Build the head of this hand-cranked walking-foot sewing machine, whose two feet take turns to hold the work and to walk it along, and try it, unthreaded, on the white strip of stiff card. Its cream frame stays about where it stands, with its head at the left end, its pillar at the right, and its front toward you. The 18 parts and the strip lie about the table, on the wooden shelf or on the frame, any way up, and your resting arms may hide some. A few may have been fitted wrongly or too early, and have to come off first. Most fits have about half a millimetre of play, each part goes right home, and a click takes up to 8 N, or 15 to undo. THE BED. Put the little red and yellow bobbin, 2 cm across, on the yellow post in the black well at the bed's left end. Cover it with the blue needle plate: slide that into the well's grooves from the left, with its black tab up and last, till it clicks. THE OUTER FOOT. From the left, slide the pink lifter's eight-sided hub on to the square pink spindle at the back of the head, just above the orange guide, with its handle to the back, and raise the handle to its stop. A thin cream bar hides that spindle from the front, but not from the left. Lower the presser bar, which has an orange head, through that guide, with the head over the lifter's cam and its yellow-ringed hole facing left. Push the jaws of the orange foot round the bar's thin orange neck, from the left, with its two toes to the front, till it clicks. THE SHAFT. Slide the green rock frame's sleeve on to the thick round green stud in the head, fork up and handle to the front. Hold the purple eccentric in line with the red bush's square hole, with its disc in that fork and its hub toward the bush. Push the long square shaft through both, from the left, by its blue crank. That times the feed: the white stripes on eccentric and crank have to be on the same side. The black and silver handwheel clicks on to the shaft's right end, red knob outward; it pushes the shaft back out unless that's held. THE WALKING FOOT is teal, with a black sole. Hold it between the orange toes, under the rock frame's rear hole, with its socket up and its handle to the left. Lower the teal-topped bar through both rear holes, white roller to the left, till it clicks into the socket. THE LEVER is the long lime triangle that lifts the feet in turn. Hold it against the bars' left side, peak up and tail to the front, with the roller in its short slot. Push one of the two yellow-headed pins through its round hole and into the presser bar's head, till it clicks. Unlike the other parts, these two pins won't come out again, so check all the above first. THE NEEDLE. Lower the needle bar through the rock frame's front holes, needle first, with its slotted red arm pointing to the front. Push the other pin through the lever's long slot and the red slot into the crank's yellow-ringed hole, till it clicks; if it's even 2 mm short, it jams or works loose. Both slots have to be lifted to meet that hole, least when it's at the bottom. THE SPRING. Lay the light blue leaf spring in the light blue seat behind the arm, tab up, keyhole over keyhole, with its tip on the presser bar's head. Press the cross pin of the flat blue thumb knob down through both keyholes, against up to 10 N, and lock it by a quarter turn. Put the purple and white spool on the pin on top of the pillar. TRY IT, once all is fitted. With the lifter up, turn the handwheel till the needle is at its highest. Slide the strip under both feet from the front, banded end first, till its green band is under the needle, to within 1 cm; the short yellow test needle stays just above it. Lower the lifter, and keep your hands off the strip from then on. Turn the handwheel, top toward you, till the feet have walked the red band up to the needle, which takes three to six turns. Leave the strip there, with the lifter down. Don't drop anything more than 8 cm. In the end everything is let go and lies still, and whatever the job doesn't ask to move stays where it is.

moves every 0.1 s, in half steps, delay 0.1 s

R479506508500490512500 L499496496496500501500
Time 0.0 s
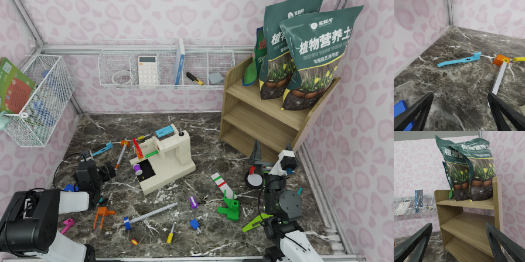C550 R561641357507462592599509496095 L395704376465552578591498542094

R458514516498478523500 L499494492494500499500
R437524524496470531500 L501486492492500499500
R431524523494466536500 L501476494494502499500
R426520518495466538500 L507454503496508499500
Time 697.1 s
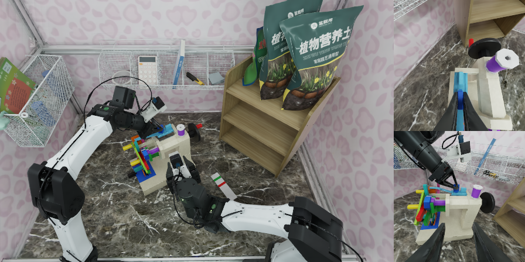C550 R484664355463511592591486538049 L470662390558571539557499418007

L473612473464470523493
L474612470462470523493
L473610473462470523493
L473610473462468523493
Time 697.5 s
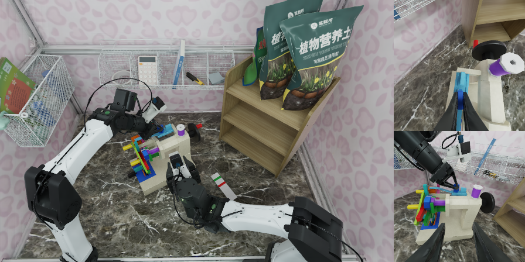C550 R484664355463511592591486538049 L470662391553571545565499424007

L473610473462464523493
L471610473464460523493
L471608473466454523493
L470606471466452523493
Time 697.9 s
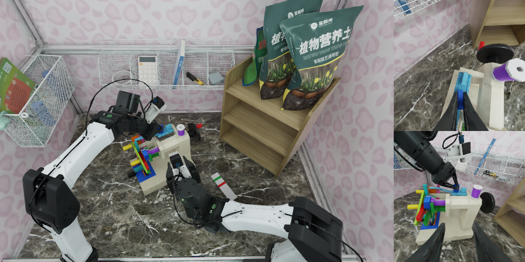C550 R484664355463511592591486538049 L470662391547572552575500433007

L470604471466450523493
L468600471467450520493
L468598471467450520493
L467594474469450520493
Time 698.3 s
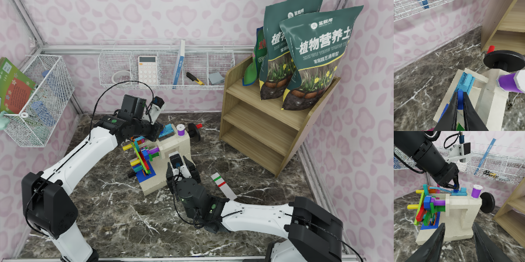C550 R484664355463511592591486538049 L469662392534572560587500450007

L468592471471450520493
L468588471471452520493
L468584471473452519493
L470582471473452517493
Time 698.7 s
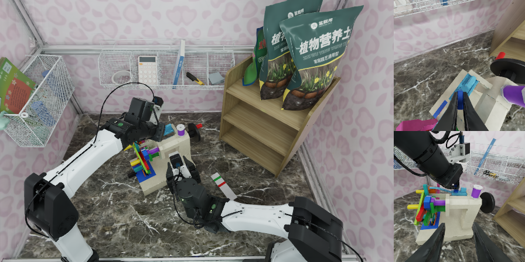C550 R484664355463511592591486538049 L469662392521572567595501469007

L471578473473454517493
L473574473473454517493
L473570473475454517493
L475568472475454517493
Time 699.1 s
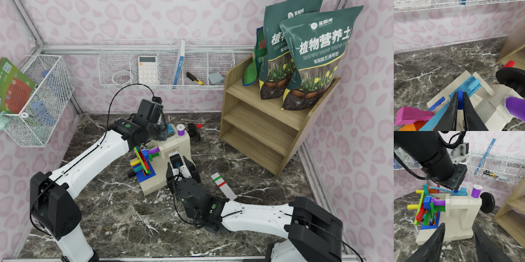C550 R484664355463511592591486538049 L468662393507571570599501490007

L475562474476456515493
L477560474478456512493
L478548478482456511493
L480538481485454509493
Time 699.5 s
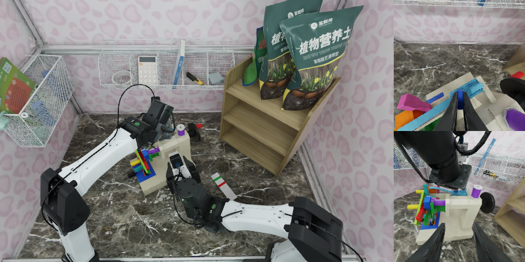C550 R484664355463511592591486538049 L468662393492571570599500511007

L483528485489456508493
L483522485491456506493
L488520488492464503493
L490516492494470503493
